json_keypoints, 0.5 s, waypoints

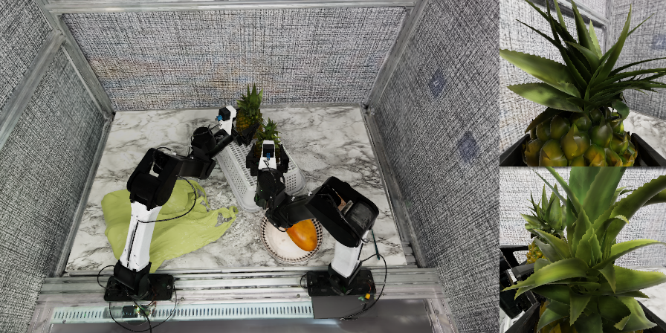R 379 -97 209, 100 -7 6, -7 -100 -1, 84. L 510 -37 208, 60 -77 20, -79 -61 2, 89. Camera -183 -37 961, 55 0 -84, -2 -100 -1
{"right": {"points": [259.3, -87.9, 202.3, 382.6, -45.1, 209.8, 374.9, -148.7, 208.9]}, "left": {"points": [437.9, 56.0, 183.9, 467.7, -69.9, 208.6, 553.3, -3.2, 206.8]}}

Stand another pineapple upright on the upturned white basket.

{"right": {"points": [259.2, -88.0, 203.1, 382.8, -40.5, 211.5, 374.5, -153.4, 209.9]}, "left": {"points": [437.8, 56.1, 184.8, 465.5, -71.1, 210.3, 554.8, -1.5, 208.8]}}
